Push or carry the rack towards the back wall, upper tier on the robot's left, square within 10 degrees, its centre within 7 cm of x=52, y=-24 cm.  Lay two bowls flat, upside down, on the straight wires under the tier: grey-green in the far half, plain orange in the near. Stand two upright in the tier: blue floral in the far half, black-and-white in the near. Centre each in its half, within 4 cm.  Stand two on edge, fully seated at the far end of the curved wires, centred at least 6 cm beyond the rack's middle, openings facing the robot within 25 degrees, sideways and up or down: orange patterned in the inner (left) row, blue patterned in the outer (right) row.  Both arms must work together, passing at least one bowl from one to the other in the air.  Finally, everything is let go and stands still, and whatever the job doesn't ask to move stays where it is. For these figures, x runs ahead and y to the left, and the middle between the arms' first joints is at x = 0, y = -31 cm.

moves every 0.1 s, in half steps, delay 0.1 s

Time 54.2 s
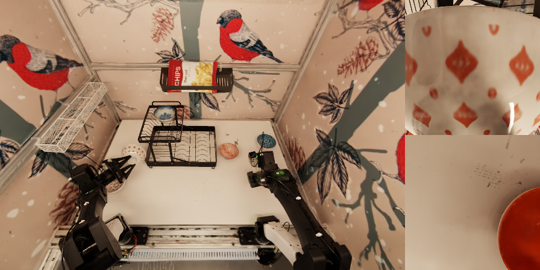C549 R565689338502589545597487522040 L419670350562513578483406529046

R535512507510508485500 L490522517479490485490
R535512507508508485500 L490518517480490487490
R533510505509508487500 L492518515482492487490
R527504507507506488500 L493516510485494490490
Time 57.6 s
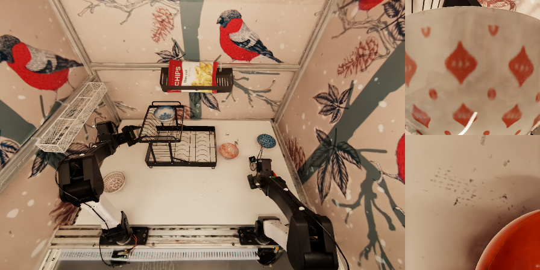C549 R573708346511586550596477518040 L421672399566533568460439568046

L531510520463524465490
L538510503464532462490
L541512484468538461490
L547510474472544460490
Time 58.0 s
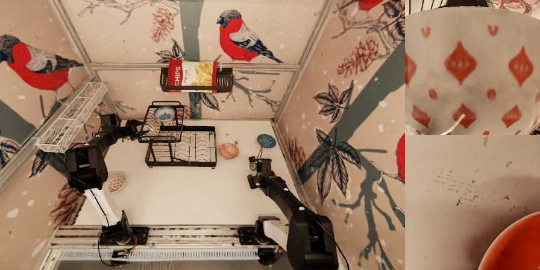C549 R573708346511586550596477518040 L424673406575533557459455579046

L549510474474544460490
L552510477476544461490
L552518491471534473490
L553524503466526483490
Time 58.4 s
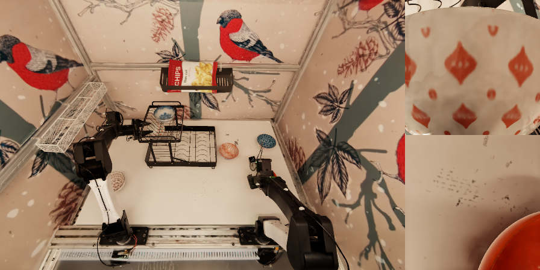C549 R573708346511586550596477518040 L429676408587528540469469590046

L549534511460514499490
L545544512455506511490
L534556511452498522490
L526566509453494530490
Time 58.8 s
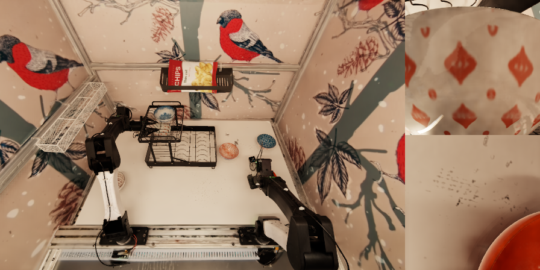C549 R573708346511586550596477518040 L437679414589534530477478595046

L512558497459494522490
L506560492459492524490
L502558491461490524490
L502554493465490523490
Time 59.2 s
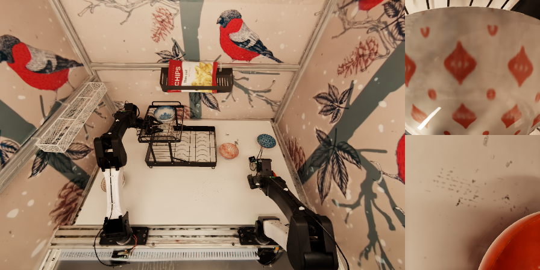C549 R573708346511586550596477518040 L441685417582551526478486597046

L499550490469490522490
L499548490472490518490
L497544490475492515490
L497542490477492513490
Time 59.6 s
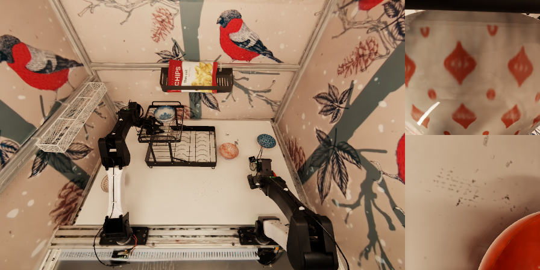C549 R573708346511586550596477518040 L441690418575562525475491597046

L497536488480494510490
L495536489481494507490
L495534489483494507490
L497530488485496504490
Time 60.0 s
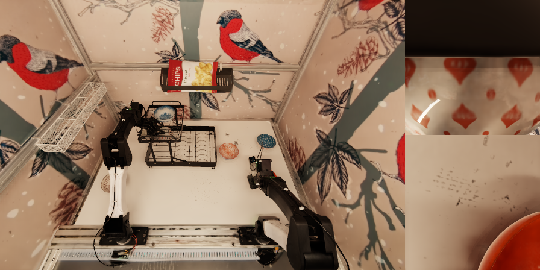C549 R573708346511586550596477518040 L441693418569568524474493596046

L499524488486496502490
L502520487487498498490
L502518487487498498490
L502518487487498498490
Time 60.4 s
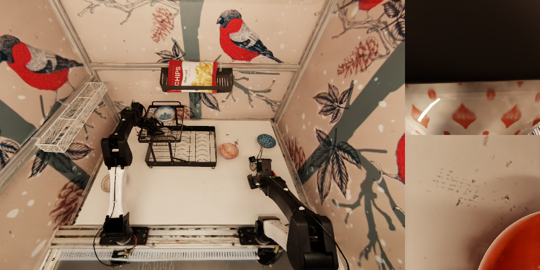C549 R573708346511586550596477518040 L440694418568569524473494596046

L502518487487498498490
L502516487489498497490
L503510489491500496490
L502502491495500497490
L502502493
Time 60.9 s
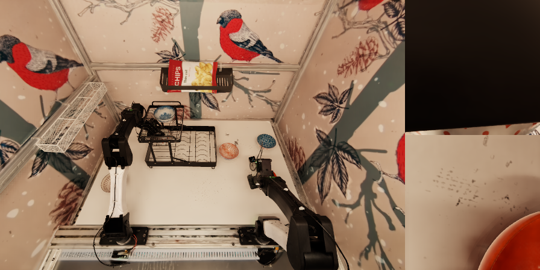C549 R573708346511586550596477518040 L440696417568570521472498596046

hold
hold
hold
R500500500500502500460 L501500498499500498529
R500500500500500500460 L501500498499500498529
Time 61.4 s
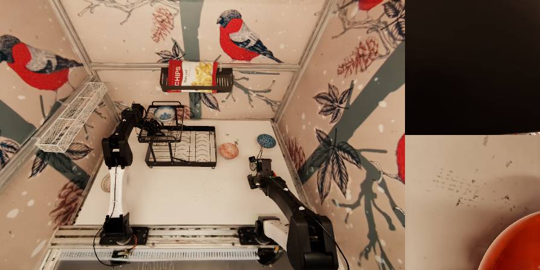C549 R573708346511586550596477518028 L440697417568570521472499596047

R500500500500500500484 L501498498499500498525
R500500500500500500495
R500500500500500500495
R500500500500500500495
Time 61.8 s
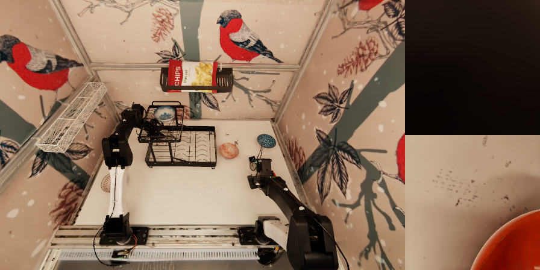C549 R573708346511586550596477518006 L441697417569569520472500596074

R500498500 L489490499
R498496501 L482482497
R498492501 L464462490
R498486501 L446442484505502503500
R500486500 L448446486505502503500
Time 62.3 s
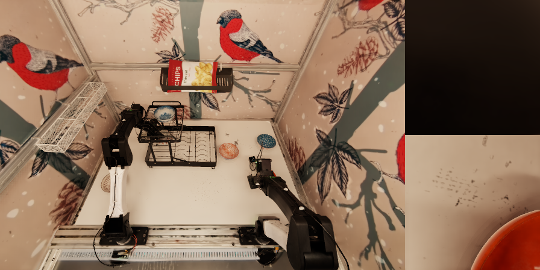C549 R573708346511586550596477518006 L439693416569569521472499596074

R496478501499500502495 L450464471515510500500
R494468502 L459482451521516500500
R476450503496498509495 L467482435533522499500
R463440502492498515495 L467460443552524502500
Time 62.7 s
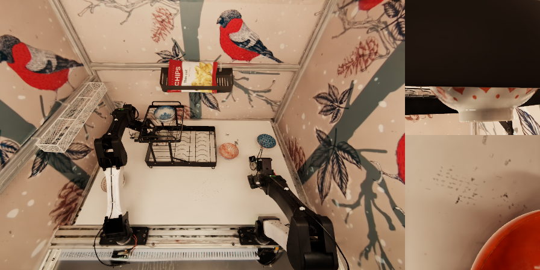C549 R573706346511587548596478518006 L432693410570568519474500597074

R439440499486498525495 L470446448567524501500
R424450491478496531495 L477448448571524502500
R417464478470496534495 L484458444573522502500
R415468472466498535495 L485464442573520502500
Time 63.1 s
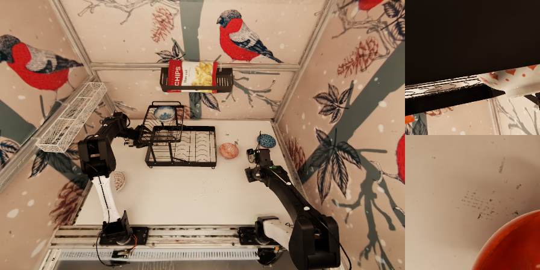C549 R565696349501589546597487522006 L428689396574562526483480596074

R413466471467498537495 L487466441574520504500
R413464471467500537495 L487464441574520504500
R412464469465500537495 L490462443574518506500
R410462468465498537495 L492464438574518504500
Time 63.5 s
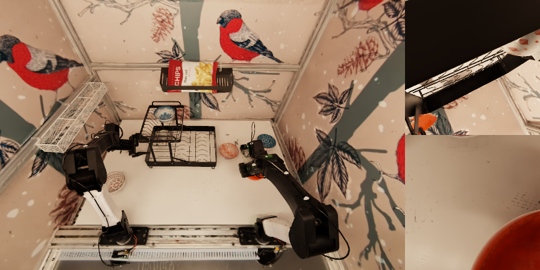C549 R553691348487593534597505525006 L427688382577553537489455588074

R410460468465498537495 L496464435574518504500
R409460466465498537495 L498464434574518504500
R409458466463498538495 L504462434572518504500
R409456466463498538495 L510460435572520504500
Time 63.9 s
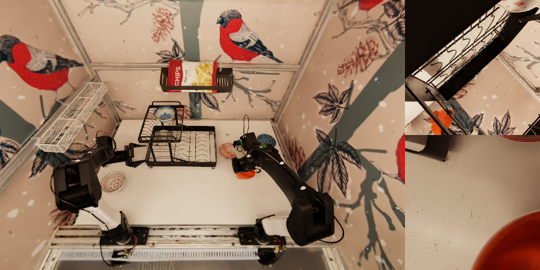C549 R538684347469593520593526525006 L427685367580539546493429570074

R409452466463496538495 L525460436570522505500
R408450464463496538495 L537462439568524505500
R408450464463496538495 L550462442564528506500
R410450463461496536495 L558462448562530507500
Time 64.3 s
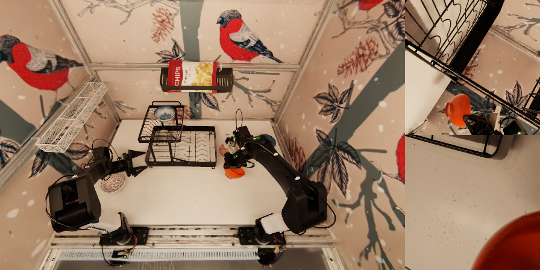C549 R527679346456589509588541523006 L431682357583527548498414552074

R434460467468498528495 L544470466550524506500
R434458467468496528495 L549472467547524505500
R430454466467496530495 L552472464547526505500
R439460470472496525495 L544476471539522505500
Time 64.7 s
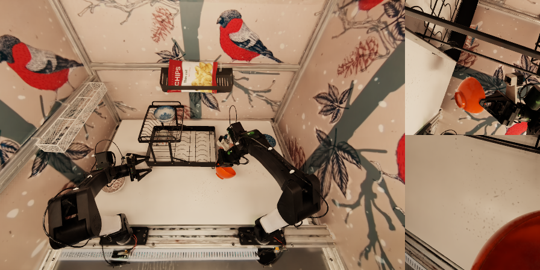C549 R517674345445584499582554519006 L439678349589519542505406533074

R435456471468496528495 L547472470542522507500
R430450468467494530495 L553472468546524508500
R442456471472496525495 L542478473537520506500
R437452470470494527495 L545474475539522505500
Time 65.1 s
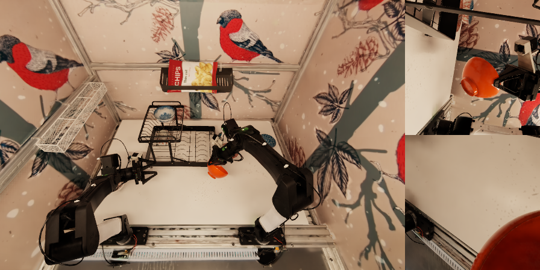C549 R508669345437577490576564515006 L448676342593515533510402515074

R435448469467494528495 L549472475541524505500
R430444472465492531495 L566474462547530505500
R433446469467492530495 L569472464550530506500
R454456470471494523495 L545474483541518505500
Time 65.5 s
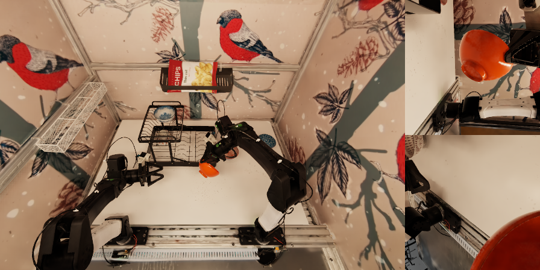C549 R499664344429569482568573510006 L458673335597512520513401498074

R464460471475496520495 L538476495538512503500
R470464475478496517495 L535482500535508505500
R471468477480496516495 L537486500533508505500
R473470479484494515495 L532486503530504504500
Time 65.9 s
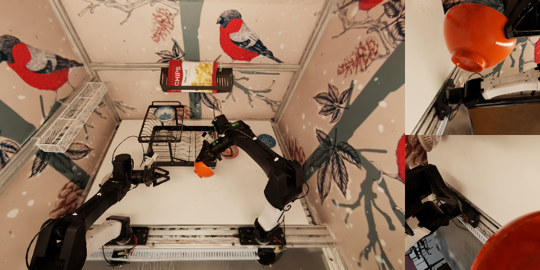C549 R495661343425563477563577505006 L465670330599510509511402483074

R477472479485494513495 L520486511528498502500
R480472483487494514495 L517488514526498503500
R482474482487496512495 L514490513523498502500
R482474480487496512495 L516490512523498502500
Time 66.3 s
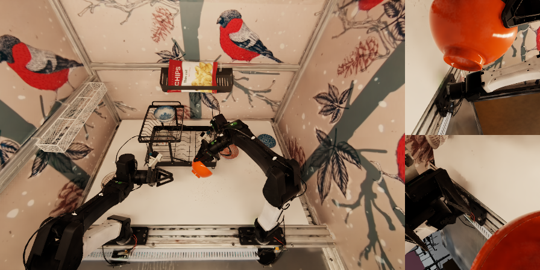C549 R493660343424560475562579503006 L469669328599510504511404476074

R482476480489496512495 L516488512525498501500
R482474482489494512495 L518490513523498502500
R482474482489494512495 L518490513523498502500
R483476484489494512495 L513492517521496500500
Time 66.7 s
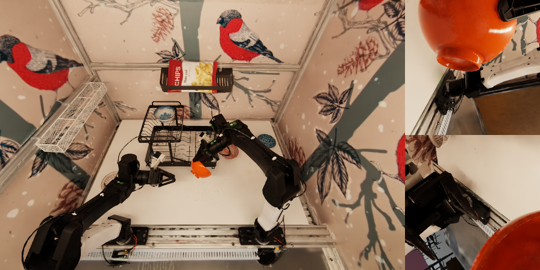C549 R492659343423559475561579502006 L472669326599510501510405472074

R486478481488494510495 L506492521519494501500
R488480481490496509495 L503492524519492501500
R489480482490496509495 L502494522517492501500
R491480482490496509495 L502492522517492501500
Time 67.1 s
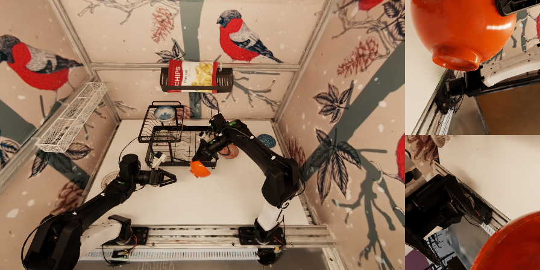C549 R491659343423558474560580501006 L473669326599510500510405470074

R491480482490494509495 L502492520515492500500
R491482484492496509495 L503492518513494501500
R494486487493496506495 L502492514510496499500
R497494490 L502494508508498500500
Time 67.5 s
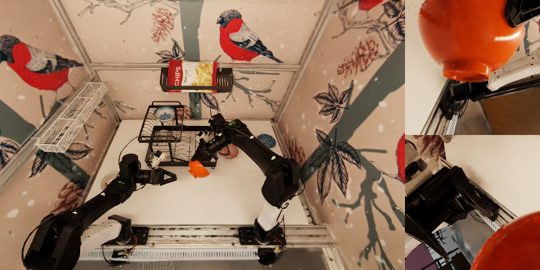C549 R490657341421555471557582500006 L473669328599511504511407466074

R501498496 L501492504
R501500498 L501494502
L500494500
L500494500
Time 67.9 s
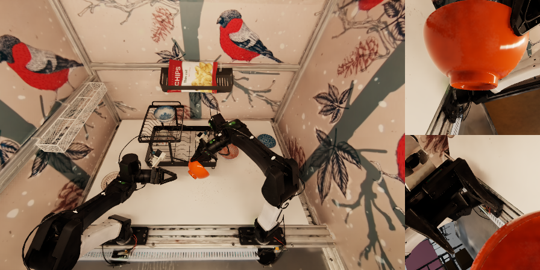C549 R490656341421553470556583499006 L473668329599510505511408464074

hold
hold
hold
hold
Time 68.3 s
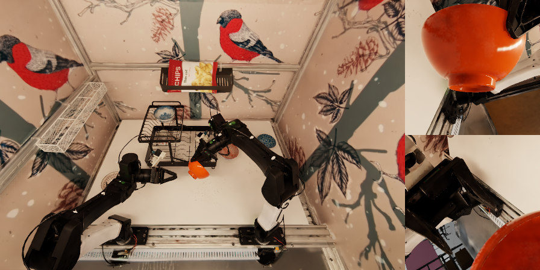C549 R490656340421553470556583499006 L473668329599510505511408463074

L515502502502500499500
L530504504504498501500
L552504508506496500500
L556506513506494498500
L553502518505490496500
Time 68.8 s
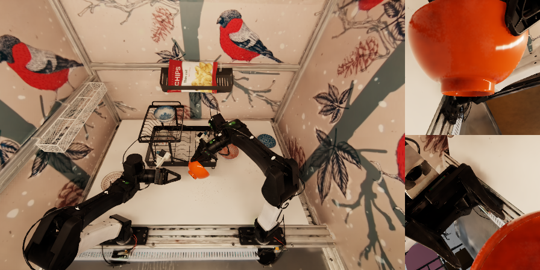C549 R490656340421553470556583499006 L479668328599511502510409460074

L543498521505488496500
L528494519505488496500
L522494519505490496500
L521494517503490497500
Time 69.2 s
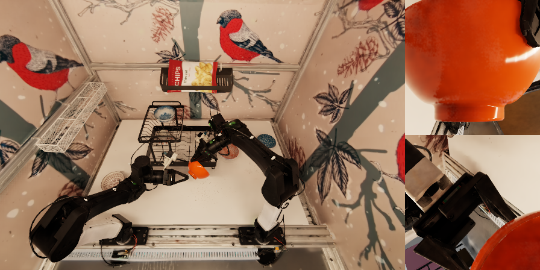C549 R490656340421553470556583499006 L486669328599510503511410458074

L523496514501492498500
L520494513501494498500
L518494513501494498500
L518496511501494496500
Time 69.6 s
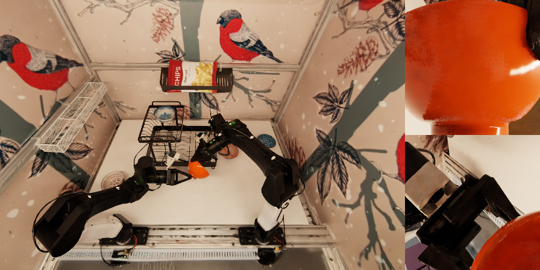C549 R490656340421553470556583499006 L489669329599510505511410457074

L517496510
L511498509
L505494509
L502494508
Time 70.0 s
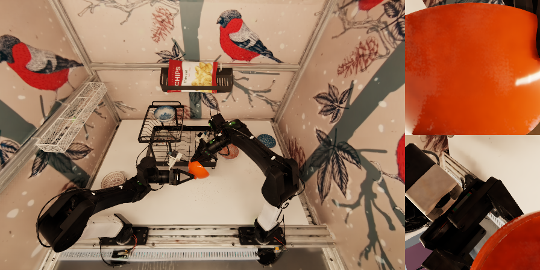C549 R490656340421553470556583499006 L491670329599510506511410457074

L502496506
L502496506
L502496506
L501498504
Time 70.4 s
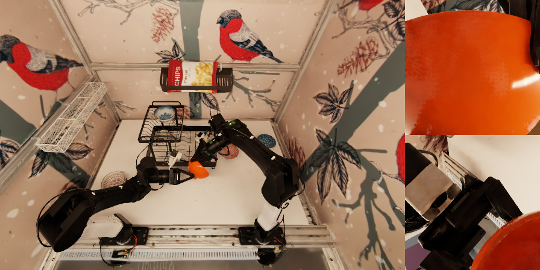C549 R490656340421554470557582499006 L491669330599509507511411457074

hold
hold
hold
hold
